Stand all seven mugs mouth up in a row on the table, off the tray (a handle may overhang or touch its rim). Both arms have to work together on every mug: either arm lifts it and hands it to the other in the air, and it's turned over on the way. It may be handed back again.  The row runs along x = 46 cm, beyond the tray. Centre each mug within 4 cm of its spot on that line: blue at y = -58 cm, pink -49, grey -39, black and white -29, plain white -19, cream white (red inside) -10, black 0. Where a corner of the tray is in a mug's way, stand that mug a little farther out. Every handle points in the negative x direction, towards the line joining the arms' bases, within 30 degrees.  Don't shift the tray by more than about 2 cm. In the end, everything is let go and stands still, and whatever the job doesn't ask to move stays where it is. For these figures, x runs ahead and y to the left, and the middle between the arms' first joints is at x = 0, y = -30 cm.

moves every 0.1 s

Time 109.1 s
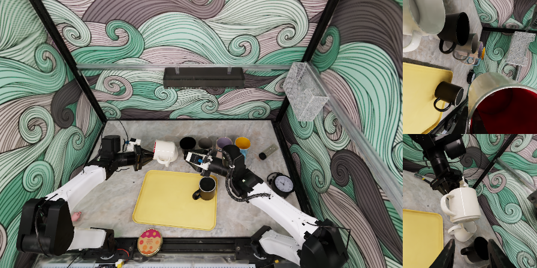C551 R487655348416522549534451580040 L450676363583540539533408522007

R516531507455539502500 L467511514504502524494
R518530502456540503500 L465509513503502525494
R519531498458540503500 L463510512502503525494
R521532495459541503500 L461510511501504526494
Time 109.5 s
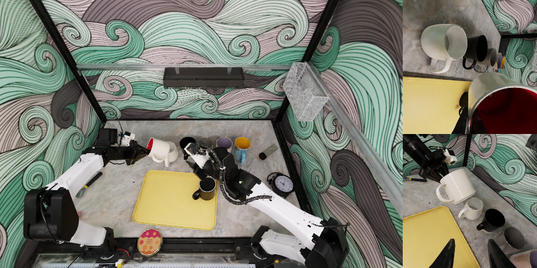C551 R489659347434541563563484576040 L440681370570558541556419518007

R519534492460541502500 L459509511499504527494
R518536489461541501500 L458509511499504527494
R517534486463542501500 L458507512498504527494
R517532484464542501500 L458508512497504527494
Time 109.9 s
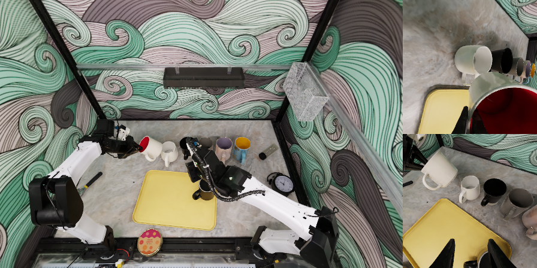C551 R489663345455561565586511549040 L428684377552575541577438515007

R516532481466542501500 L460508514495504528494
R515531479467542500500 L461507514495504528494
R515532476467542499500 L464507515494504529494
R515532475468543498500 L468508516494505529494
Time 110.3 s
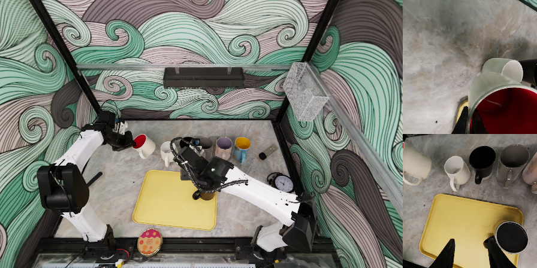C551 R488667341472577558596524515040 L418688384533586539591460512007

R517533474469544497500 L475509518494505529494
R518533471470545495500 L484511519494506528494
R519533469470546494500 L496513519496507524494
R518533466470546493500 L504515520497507521494
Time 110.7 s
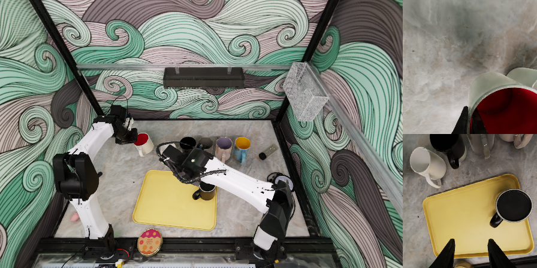C551 R486674337493591542589525462040 L415694394509593535599489505007

R518534466472546492500 L508520514498505514494
R517534466473545491500 L511523511499503509494
R513537474478536491500 L508524503499500505494
R510539482482527492500 L504525497498499503494
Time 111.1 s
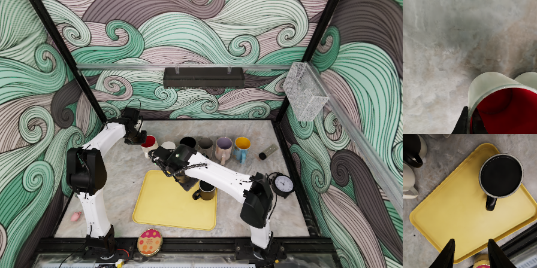C551 R485682333505597523567514427040 L420702398502594535600498498007

R518537484486517490500 L500524492496498502494
R525534483488510489500 L498519491495498501494
R526526484490506489500 L496510494496497501494
R523518487492504490500 L496504495497497500494
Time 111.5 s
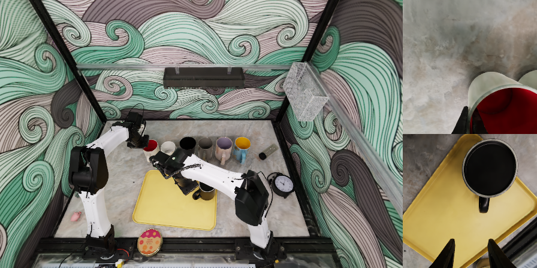C551 R486690331510598517560508420040 L421708397501595532600499497007

R518509489493502492500 L495501495498497500494
R518509488493502492500 L495501494497497500494
R519509488493501492500 L495501493497497500494
R519509488493501492500 L495500493497497500494
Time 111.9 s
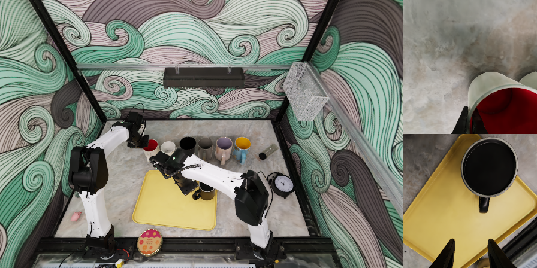C551 R486691331510598516559507420040 L421708397501594533600499498007

R518507489494501492500 L495500493497497500494
R514504491495501493500 L496500493497498500494
R510502493496500495500 L497500494497499501494
R507502495498500496500 L498499496
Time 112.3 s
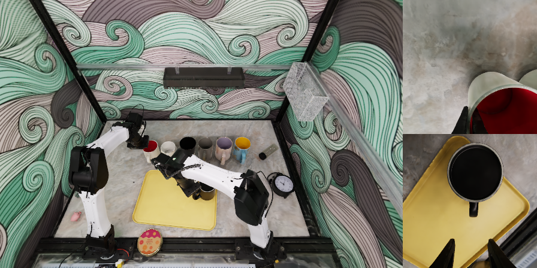C551 R490692329515598512559501419040 L421709396501595531600500499007

R504502498 L499498498
R502502499 L499497500
L500497502
L500497503
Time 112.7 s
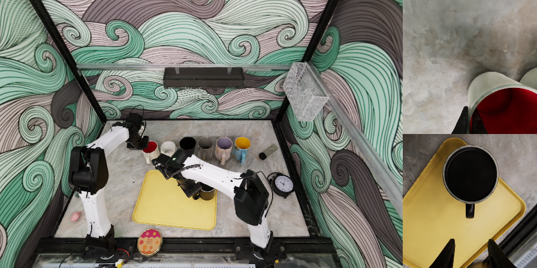C551 R491692329517598511559499419040 L421709395500596529600500499007

L500497502
L500497502
L501497502
L501497502
L500497502
L500497502
L500497502
L501497502
L501497502
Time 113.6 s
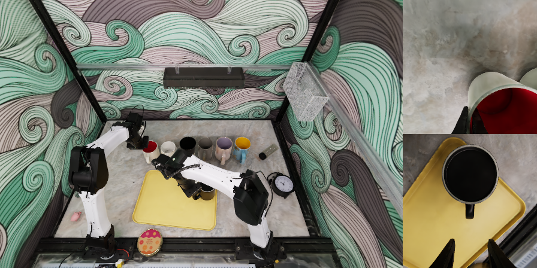C551 R491692328517598511558498419040 L421709395500596530600500499007

L500498501
hold
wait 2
R496503504501501502500 L501501502501500499494
R492506507502501504500 L502501504502499499494
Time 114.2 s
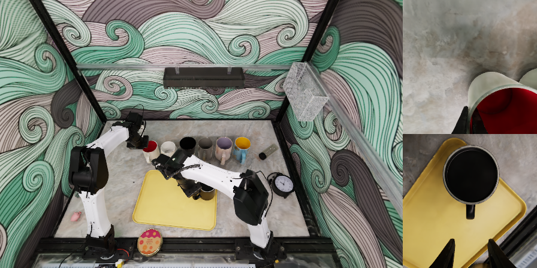C551 R490692329517598511558499419040 L421708395500595530600500499007

R492519510503502505500 L502505504
R493529512503502506500 L503510503
R500537510502502503500 L502513501
R503538510501502503500 L500516498
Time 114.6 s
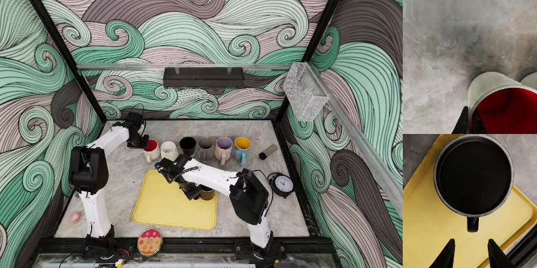C551 R492702330517598511557499418040 L421709397501594533600500499007

R504531507500501502500 L499516496498499500494
R505525505500501500500 L500515495
R500513504 L500513496
R498505504 L500512496
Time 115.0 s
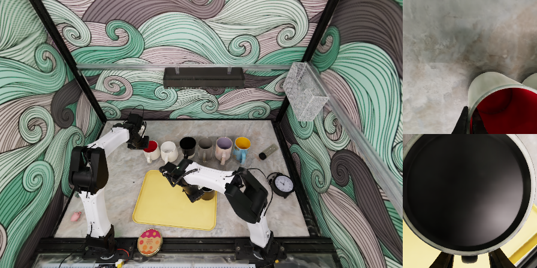C551 R494710330519598510555498417040 L421710397501595533600500499007

R497501504 L499511496
R498500503 L500510497
R499500502 L500510497
L500510497
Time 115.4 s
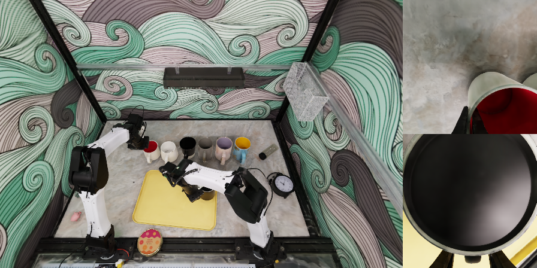C551 R493710331518598511555499417040 L421711396500595533600500499007

L499509497
L500507498
L500505499
L500505499
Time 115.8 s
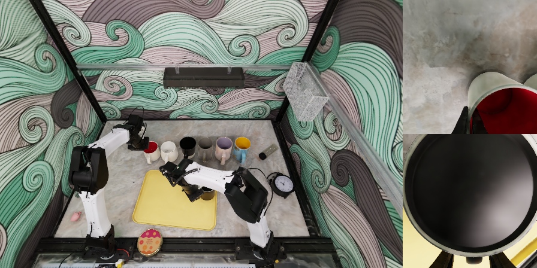C551 R493710331517598511555499417040 L421711396500595532600500500007

L500504499
L500504498
L500504498
L500504498
L500504498
L500504498
L500504498
L500504498
L500504498
L500504498
L500504498
L500504498
L500503498
L500503498
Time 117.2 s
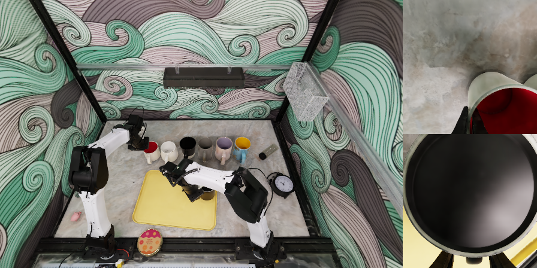C551 R493710331517598511556499417040 L421711396500595532600499500007

R500499500500500501460 L500503499498500500540
R500499500500500501460 L500503498498500500540
R500499500500500501482 L500502499498500500529
R500499500500500501486 L500496499
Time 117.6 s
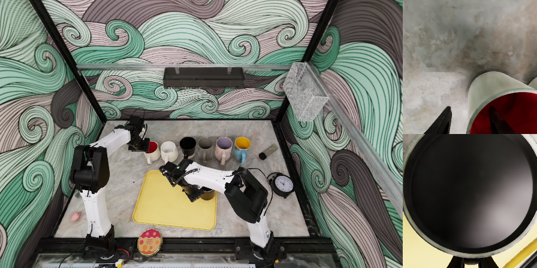C551 R493710331517598511556499417015 L421714396500595530600500500046

R500499500500500501486 L500493500
R500499500500500501486 L500493500
L500493500
L500493501
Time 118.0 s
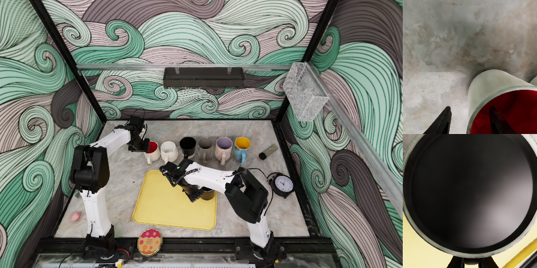C551 R493710331517598511556499417015 L421714395500596529600500500047

L500493503
L500490500501500500500
L500489496499500500500
R503495498498500498490 L499482495
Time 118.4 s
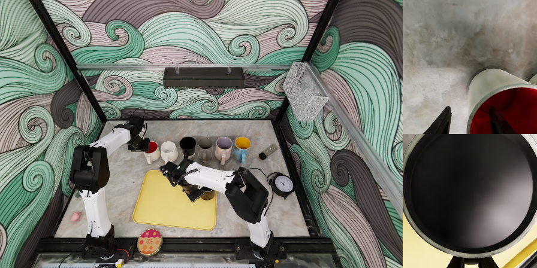C551 R494710331517598511556499417015 L421713395500596529600500500047

R507492495497500497490 L499473496
R503478496497498498490 L501467497500500499500
R499465496498497500490 L503464495500500498500
R483447506503493514490 L514456496502498487500
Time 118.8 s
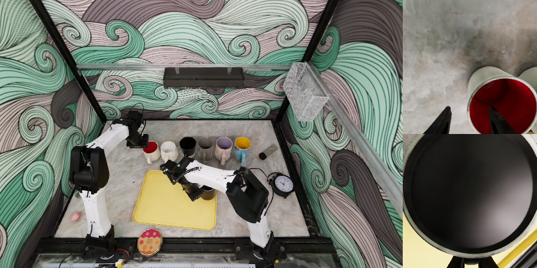C551 R493707331516598509557498418015 L421705395501596528600499501047

R468435517509489527490 L525450497505496477500
R466430522514486538490 L533448491506494466500
R464430525517485543490 L538449485507493458500
R465435524518483545490 L537455478504492453500
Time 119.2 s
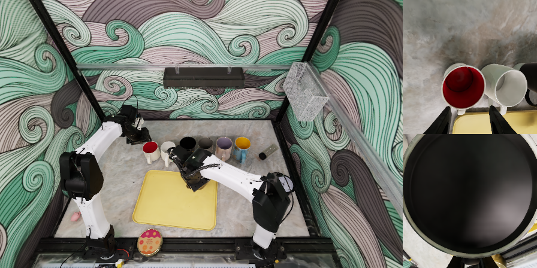C551 R489690336483597518560525424015 L430691392527590534595469506047

R466440521518482545490 L538462476503492451500
R463439522519481546490 L540464478502494450500
R460432523522480549490 L541463479502495450500
R459423523525480551490 L538458480502497451500
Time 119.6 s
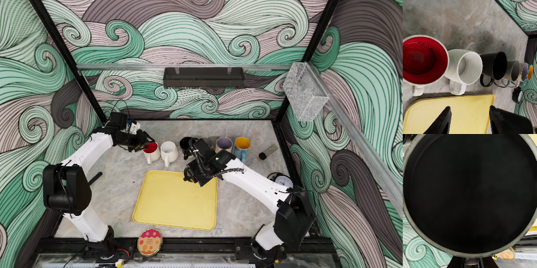C551 R487682340448583522553551432015 L440683383560571537571432517047

R460416523528480553490 L535454480502498451500
R463411521530480552490 L532451479502500453500
R465406519532480552490 L529451477501502455500
R470405515533481549490 L525452475500504459500
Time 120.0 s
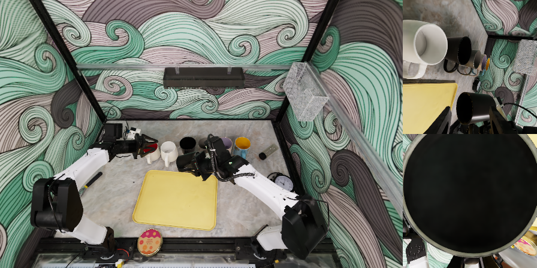C551 R484675345423559524537572441015 L448675376580546539540411523047

R475403511534481548490 L521454473500506462500
R482409507532483542490 L517462473499507469500
R486415504531484537490 L514469473499508474500
R488427501527487529490 L510477478501507482500
